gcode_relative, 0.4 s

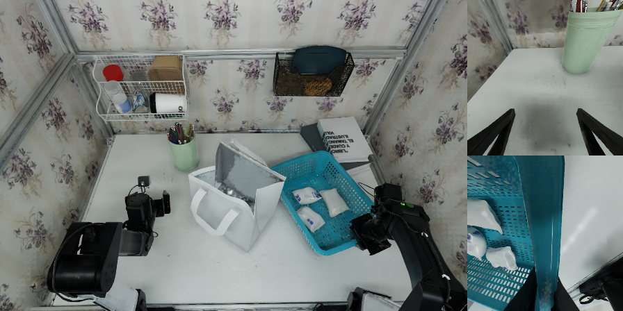R 194 -336 92, 17 8 -98, -91 -36 -19, 14. L 377 319 77, 91 12 -40, 10 -99 -7, 88. Camera -145 35 886, 65 -1 -76, -1 -100 0

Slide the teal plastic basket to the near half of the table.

T1 G91 G1 X-14.2 Y-6.5 Z0.3 A-0.3 B0.0 C0.0 S7.5
